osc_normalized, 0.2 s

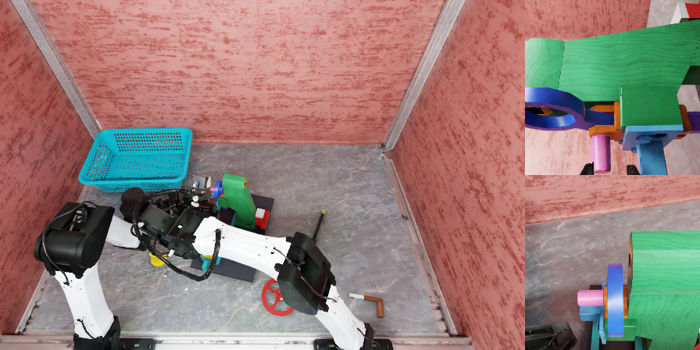R 329 71 214, 89 -20 -41, -22 -98 -1, 19. L 381 107 147, 34 -94 0, 0 0 -100, 19. Camera -123 -66 882, 63 -1 -78, 0 -100 1

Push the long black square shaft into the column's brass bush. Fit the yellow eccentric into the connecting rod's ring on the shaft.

[0.001, -0.001, -0.002, 0.000, 0.000, 0.000, 0.61, 0.001, -0.002, 0.000, 0.000, 0.000, 0.000, 0.62]
